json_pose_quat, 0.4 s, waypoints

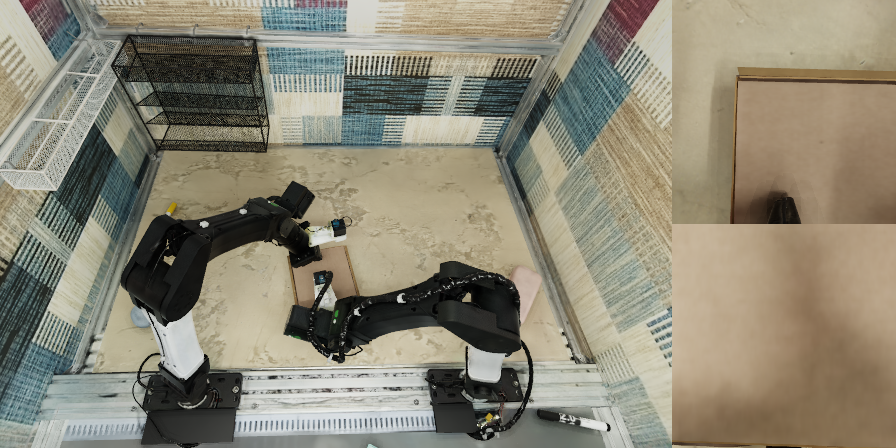R 162 20 23, 55 9 -83, 20 -98 3, 0. L 298 42 66, 7 -46 -89, -98 -20 3, 0. Camera -163 27 882, 57 -3 -82, -2 -100 3
{"right": {"position": [0.162, 0.020, 0.023], "rotation": [0.017, -0.952, -0.101, -0.289], "gripper": 0.000}, "left": {"position": [0.298, 0.042, 0.066], "rotation": [0.162, 0.754, -0.612, 0.176], "gripper": 0.000}}

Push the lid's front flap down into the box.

{"right": {"position": [0.162, 0.022, 0.027], "rotation": [0.022, -0.950, -0.093, -0.298]}, "left": {"position": [0.297, 0.044, 0.066], "rotation": [0.158, 0.756, -0.612, 0.172]}}
